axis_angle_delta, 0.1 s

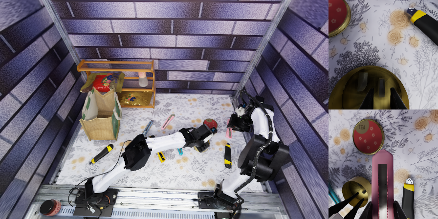R 337 -399 154, 27 20 -94, -27 -92 -28, 27. L 286 -268 46, 29 -55 -79, -88 -48 1, 22. Camera -115 -42 849, 63 3 -77, 3 -100 0

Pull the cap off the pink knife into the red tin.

right position: 0.0 0.0 0.0; gripper: 0.0
left position: -0.6 1.4 3.7; rotation: -0.93 0.29 0.24 2.0; gripper: 2.2
